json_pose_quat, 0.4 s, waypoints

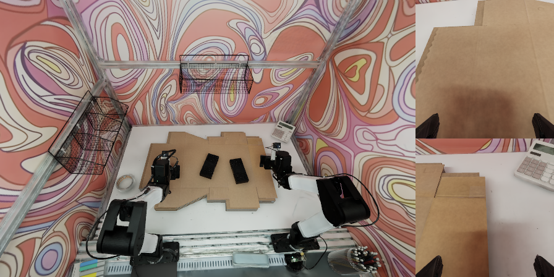R 405 -296 88, 85 -10 -52, -11 -99 1, 91. L 379 274 88, 81 6 -58, 0 -99 -10, 91. Camera -104 102 887, 64 -6 -77, -7 -100 1
{"right": {"position": [0.405, -0.296, 0.088], "rotation": [0.032, 0.871, -0.044, 0.488], "gripper": 0.091}, "left": {"position": [0.379, 0.274, 0.088], "rotation": [0.045, -0.889, 0.026, -0.456], "gripper": 0.091}}

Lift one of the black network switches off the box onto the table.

{"right": {"position": [0.358, -0.242, 0.108], "rotation": [0.018, 0.969, -0.006, 0.244]}, "left": {"position": [0.360, 0.155, 0.108], "rotation": [0.014, -0.974, 0.124, -0.191]}}
